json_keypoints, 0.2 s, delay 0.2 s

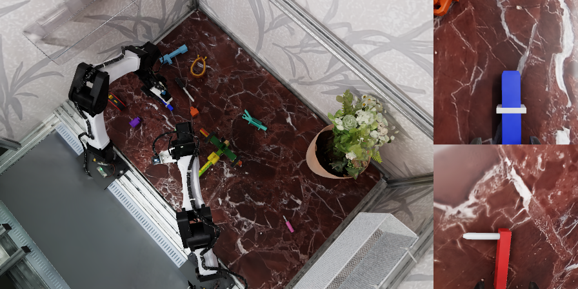R 217 103 54, -12 33 -94, 47 85 24, 30. L 333 328 27, 0 -50 -87, -100 1 -1, 33. Camera 179 -152 1166, 15 15 -98, 71 -70 0
{"right": {"points": [231.6, 62.9, 165.9, 205.3, 81.6, 47.6, 228.7, 124.1, 59.7]}, "left": {"points": [332.5, 387.7, 130.9, 306.0, 328.0, 26.8, 359.1, 327.6, 27.0]}}

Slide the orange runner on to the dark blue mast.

{"right": {"points": [231.5, 62.9, 165.7, 205.1, 81.4, 47.5, 228.5, 123.9, 59.4]}, "left": {"points": [331.3, 392.6, 153.1, 302.7, 331.8, 50.1, 355.9, 336.2, 46.6]}}
